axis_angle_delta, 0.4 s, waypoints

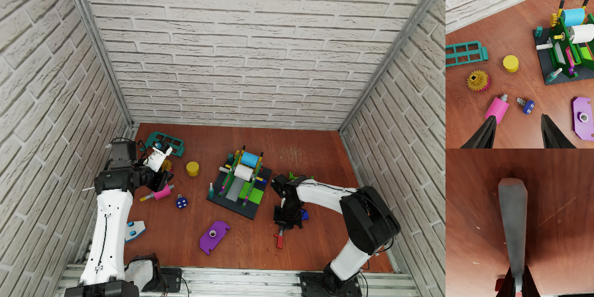R 189 -168 16, -26 5 -96, -22 -97 0, 9. L 286 274 249, 58 -37 -73, -53 -85 0, 49. Camera -111 93 905, 61 -2 -79, 2 -100 4

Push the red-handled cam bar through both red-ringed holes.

right position: 0.3 0.1 2.7; rotation: 0.49 -0.87 0.00 1.0; gripper: 0.0
left position: 0.0 0.0 0.0; rotation: -0.62 -0.52 -0.58 0.1; gripper: 5.0
